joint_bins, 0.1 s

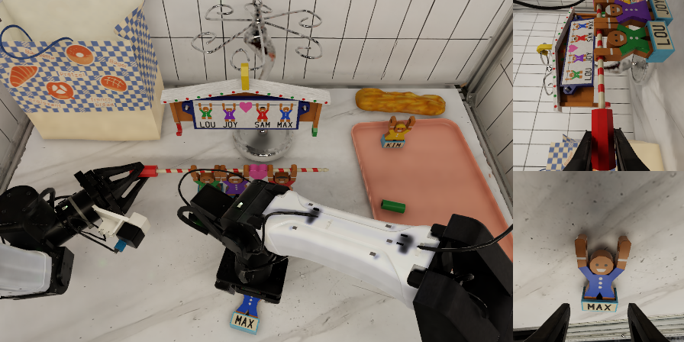R joints 54 115 87 -65 -9 69, 190 8 60, -15 5 -99, -25 -97 -1, 56. L joints 7 102 25 77 54 87, 374 207 154, 67 -74 0, -4 -4 -100, 20. Camera 4 5 714, 56 -1 -83, -1 -100 1

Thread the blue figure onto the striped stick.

128 129 129 127 128 128 158 128 128 128 128 128 128 0
